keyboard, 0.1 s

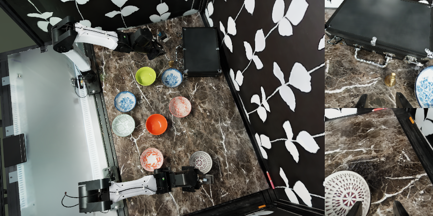R 172 1002 -29, 76 66 2, 0 2 -100, 34. L 0 991 611, 74 63 25, 33 -2 -94, 34. Camera 1132, 0 96 28, 100 0 0

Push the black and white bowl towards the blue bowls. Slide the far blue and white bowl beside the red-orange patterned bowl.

R> d2 r1 s2 i3 e1 j6 x1 L> d3 s7 k5 q1 j5 x1
